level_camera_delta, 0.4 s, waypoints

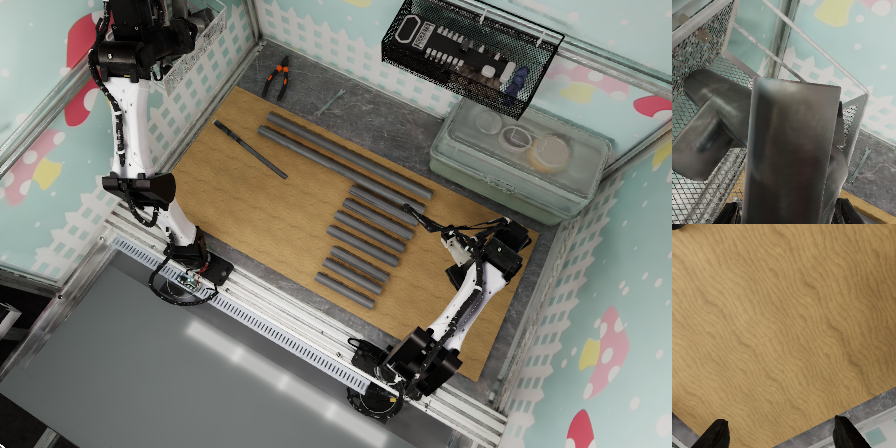R 312 1044 228, -1 99 12, 87 -6 50, 59. L -347 795 733, 17 59 79, 98 -21 -6, 45. Camera 1206, 0 95 32, 100 0 0

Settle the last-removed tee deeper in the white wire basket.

R500500500500500500501 L494480469498499500499
